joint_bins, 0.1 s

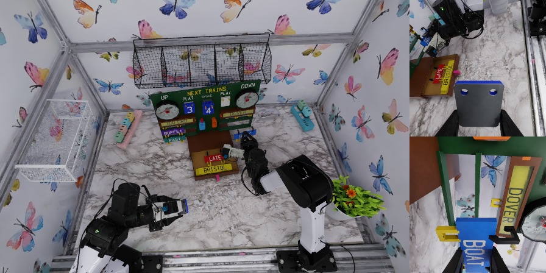R joints 27 119 45 68 22 -91, 474 -140 119, 99 6 -10, 10 4 99, 31. L joints -24 35 37 -44 37 47, 142 134 211, 30 -79 -53, -95 -18 -27, 43. Camera -89 36 945, 57 0 -82, -3 -100 -2

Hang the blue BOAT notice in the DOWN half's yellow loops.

127 130 129 129 128 128 54 128 128 128 128 128 128 86
